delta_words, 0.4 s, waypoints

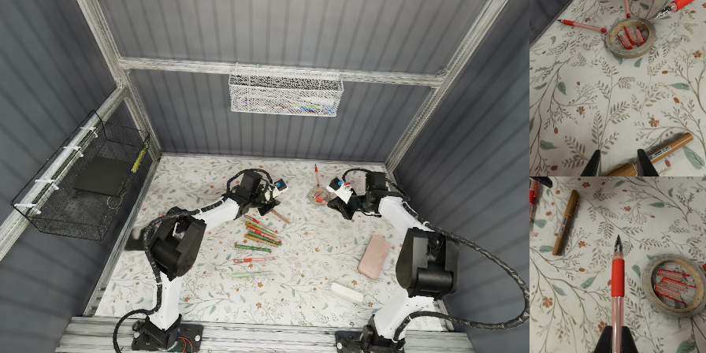R 273 765 494, -62 68 40, 53 -1 85, 8. L 64 781 522, 69 60 41, 40 17 -90, 29. Camera 871, 2 77 63, 100 -2 0

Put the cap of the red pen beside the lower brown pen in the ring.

R left 74 down 12 away 156 tipaway 6 cw 2 close 8 L left 100 down 12 near 138 tipaway 1 cw 17 open 1
